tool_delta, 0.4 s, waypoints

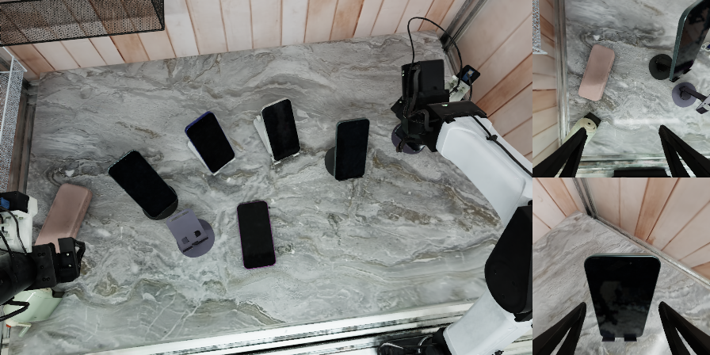R 356 662 370, 50 73 46, 68 -1 -73, 93. L -374 598 72, -6 91 41, 99 0 13, 93. Camera 771, -1 94 33, 100 1 0

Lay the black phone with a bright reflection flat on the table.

R499498507500499499500 L500500500500500500501
